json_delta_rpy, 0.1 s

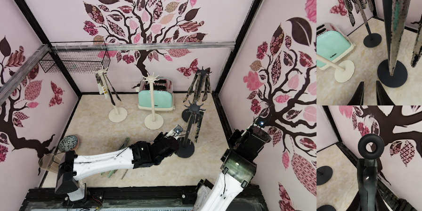R 174 -465 329, 64 -59 -48, -68 -74 0, 18. L 227 -158 238, 75 -44 -50, -62 -73 -29, 19. Camera -108 -95 883, 64 0 -77, -2 -100 -2

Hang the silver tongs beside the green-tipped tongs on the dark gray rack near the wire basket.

{"right": {"grip": 0.00}, "left": {"position": {"x": 4.8, "y": 7.8, "z": -8.0}, "rotation": {"roll": 1.9, "pitch": 1.9, "yaw": 0.1}, "grip": 0.22}}
